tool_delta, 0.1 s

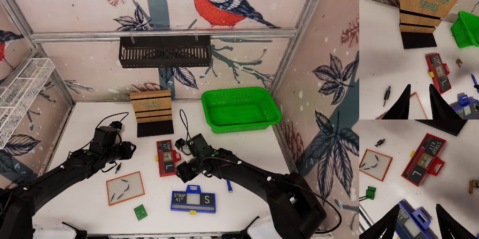R 11 777 376, -44 85 28, 74 18 65, 67. L -216 741 456, 33 71 62, 94 -32 -13, 34. Camera 876, -1 77 63, 100 1 0

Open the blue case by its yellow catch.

R482498482513509481514 L488515491505508499507
